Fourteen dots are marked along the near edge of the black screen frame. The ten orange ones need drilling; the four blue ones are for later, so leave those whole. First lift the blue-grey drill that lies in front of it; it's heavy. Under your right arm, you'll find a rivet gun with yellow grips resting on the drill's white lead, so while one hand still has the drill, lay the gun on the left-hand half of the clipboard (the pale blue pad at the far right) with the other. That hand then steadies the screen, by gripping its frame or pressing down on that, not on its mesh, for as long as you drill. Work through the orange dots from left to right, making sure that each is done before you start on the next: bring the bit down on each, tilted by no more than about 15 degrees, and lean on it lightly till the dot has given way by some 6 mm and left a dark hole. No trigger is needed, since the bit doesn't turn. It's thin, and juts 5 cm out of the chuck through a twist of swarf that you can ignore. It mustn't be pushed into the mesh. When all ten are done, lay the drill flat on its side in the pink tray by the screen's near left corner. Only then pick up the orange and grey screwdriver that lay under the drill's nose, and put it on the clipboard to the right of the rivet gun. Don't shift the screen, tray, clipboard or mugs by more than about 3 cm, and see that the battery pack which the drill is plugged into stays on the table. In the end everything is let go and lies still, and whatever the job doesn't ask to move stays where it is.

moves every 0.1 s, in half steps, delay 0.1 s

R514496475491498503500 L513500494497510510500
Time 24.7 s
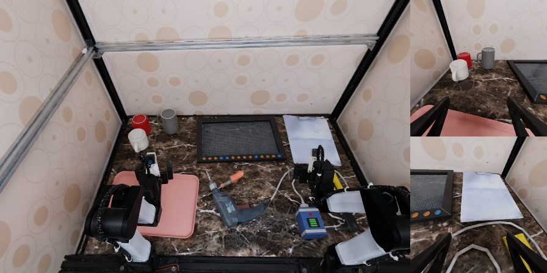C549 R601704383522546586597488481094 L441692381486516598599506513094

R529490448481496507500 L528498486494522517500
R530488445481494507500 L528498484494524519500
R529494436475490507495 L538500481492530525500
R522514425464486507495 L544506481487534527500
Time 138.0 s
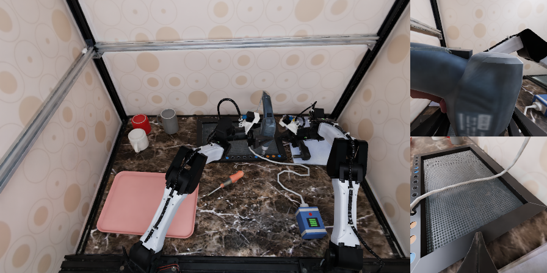C549 R581715430426559533541501591000 L559672404599486500501506400076

R504524493494502494500 L502510501
R504524493494502494500 L501510503
R504524493494502494500 L510506501
R504524493494502494500 L517504499
R504524493494502494500 L521502499497502501490
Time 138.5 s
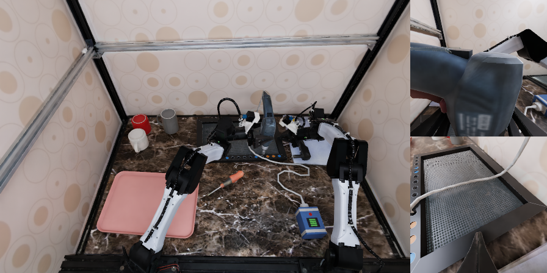C549 R581715430426559533541501591000 L559671404599486501502506400076

R504524493494502494500 L525506495
R504524493494502494500 L527512494
R504524493494502494500 L527522494497504501490
R504524493494502494500 L528530497495504503490
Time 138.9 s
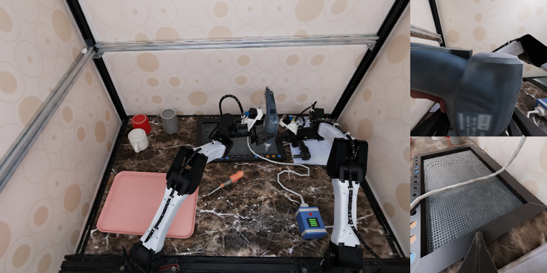C549 R581715430426558533541501591000 L561666404599485500501508400076

R504524493494502494500 L523538499494502504490
R504524493494502494500 L518550504492502506490
R504524493494502494500 L513564506487500506490
R504524493494502494500 L510568507487500508490
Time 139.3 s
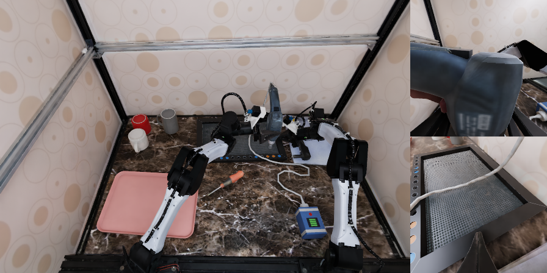C549 R581715430426558533541501591000 L564662403598483498500512401076

R504524493494502494500 L510568507487500508490
R504524493494502494500 L510568507487500508490
R504524493494502494500 L510566507487500506490
R504524493494502494500 L508558507489500507490
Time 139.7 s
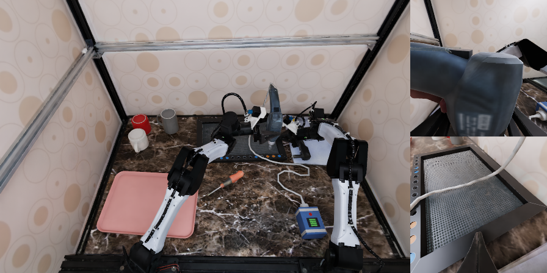C549 R581715430426558533541501591000 L564664403599484498500510401076

R504524493494502494500 L505540504492500504490
R504524493494502494500 L503512499
R504524493494502494500 L499488496
R504524493494502494500 L497478495506502496490
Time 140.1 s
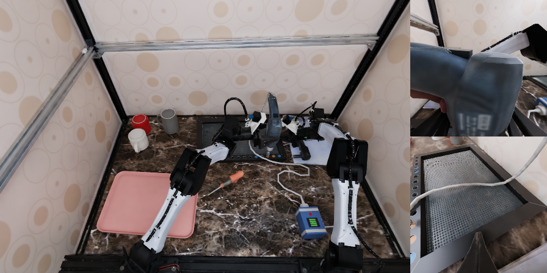C549 R581715430426558533541501591000 L565673404599488500500504400076

R504524493494502494500 L496478492506502496490
R504524493494502494500 L496478492506502496490
R504524493494502494500 L498480493505502497490
R504524493494502494500 L498482493505502497490
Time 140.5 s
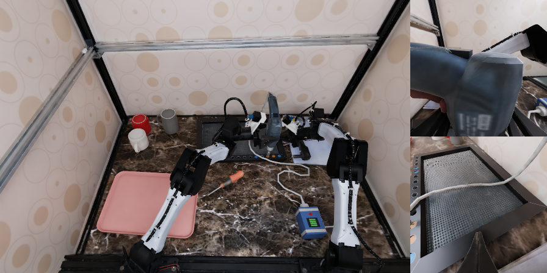C549 R581715430426558533541501591000 L565673404599487500501504400076

R504524493494502494500 L497484495
R504524493494502494500 L497486495
R504524493494502494500 L497486495
R504524493494502494500 L499488496
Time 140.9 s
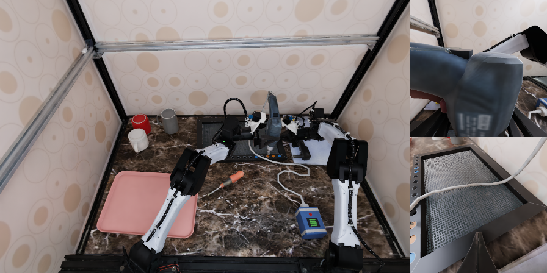C549 R581715430426558533541501591000 L565672404599486500501505400076

R504524493494502494500 L499490496
R504524493494502494500 L499490496
R504526493494502494500 L499490497
R504524493494502494500 L499490497
R504524493494502494500 L499490497
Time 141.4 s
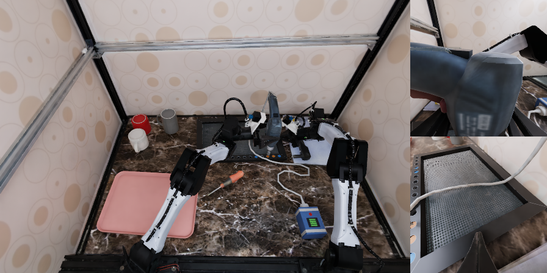C549 R581715430426558533541501591000 L565672404599486499500505400076

R504524493494502494500 L500502500499500502490
R504524493494502494500 L500512500497500501490
R504524493494502494500 L502520501
R504524493494502494500 L501526503495500503490
R504526493494502494500 L501530503494500504490
R504524493494502494500 L501536503492500504490
R504524493494502494500 L503542503492500504490
R504524493494502494500 L503548503492500506490
R504524493494502494500 L503548503492500506490
R504524493494502494500 L503548503492500506490
R504524493494502494500 L503548503492500506490
R504524493494502494500 L503548503492500506490
R504524493494502494500 L503546503492500506490
R504524493494502494500 L503544505492500506490
R504524493494502494500 L503540503492500504490
R504526493494502494500 L503538503494500504490
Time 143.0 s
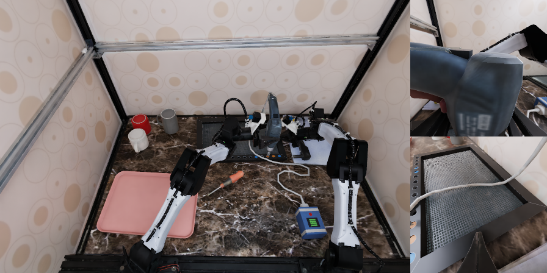C549 R581715430426558533541501591000 L565673404599487499499505400076

R504524493494502494500 L503536503494500504490
R504524493494502494500 L501530503495500503490
R504524493494502494500 L503528503495500503490
R504524493494502494500 L503528503494500504490
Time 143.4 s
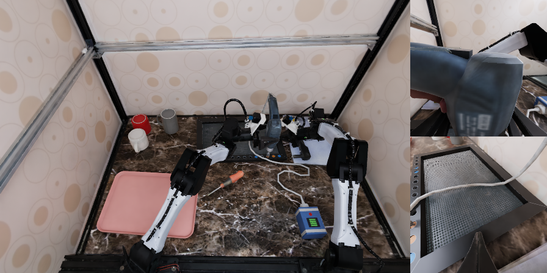C549 R581715430426558533541501591000 L565674404599487499499504400076

R504524493494502494500 L503526505494498504490
R504524493494502494500 L503526505494498504490
R504524493494502494500 L503526505494498504490
R504524493494502494500 L503524505494498504490
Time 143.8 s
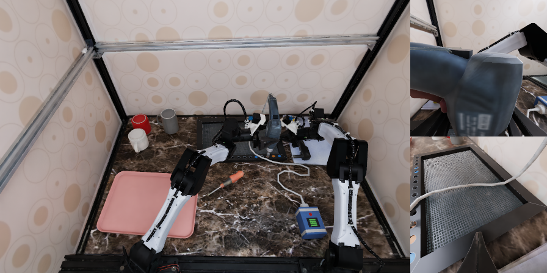C549 R581715430426558533541501591000 L565674404599486498499505400076

R504524493494502494500 L503520505494498504490
R504526493494502494500 L501518504494498504490
R504524493494502494500 L501516504494498504490
R504524493494502494500 L501512504494498504490
